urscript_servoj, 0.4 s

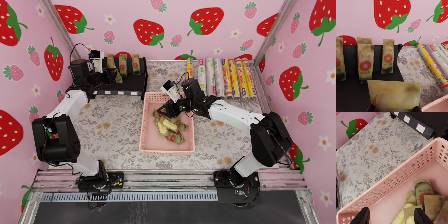R joints 39 90 59 -9 -30 6, 284 24 170, 22 81 -55, 77 -48 -41, 54. L joints 6 89 63 1 32 -5, 462 261 231, 81 -46 -37, -36 -88 31, 32. Camera -167 -3 889, 51 1 -86, -1 -100 -1
servoj([0.6775, 1.5635, 1.0276, -0.1616, -0.5265, 0.1028]) # right
rq_move(107) # right
servoj([0.0971, 1.5619, 1.1014, 0.0169, 0.5654, -0.0795]) # left
rq_move(168) # left

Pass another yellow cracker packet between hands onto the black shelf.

servoj([0.8476, 1.3803, 0.8027, -0.0958, 0.0371, 0.3624]) # right
rq_move(110) # right
servoj([0.0489, 1.7377, 1.3413, -0.1975, 0.2209, 0.0182]) # left
rq_move(172) # left
